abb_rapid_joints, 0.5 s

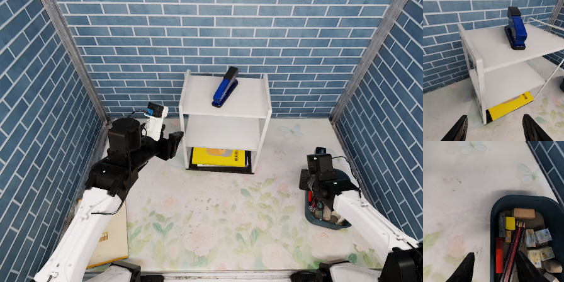R joints 9 70 44 -27 20 14, 324 -319 129, 62 -27 -74, -27 -96 12, 47. L joints -14 65 69 -23 15 3, 350 172 355, 82 -47 -32, -49 -87 4, 62. Camera -127 63 890, 64 -2 -77, -1 -100 1
T_ROB_R: MoveAbsJ [8.8,70.2,44.4,-26.6,20.4,13.9], vmax, fine, tool0;
T_ROB_R: g_MoveTo 47.2;
T_ROB_L: MoveAbsJ [-14.1,65.1,69.1,-23.3,14.9,2.6], vmax, fine, tool0;
T_ROB_L: g_MoveTo 62.2;

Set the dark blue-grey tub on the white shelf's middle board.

T_ROB_R: MoveAbsJ [9.9,71.8,47.9,-37.9,20.5,17.7], vmax, fine, tool0;
T_ROB_R: g_MoveTo 45.2;
T_ROB_L: MoveAbsJ [17.0,50.0,39.3,-0.5,56.1,8.4], vmax, fine, tool0;
T_ROB_L: g_MoveTo 62.5;
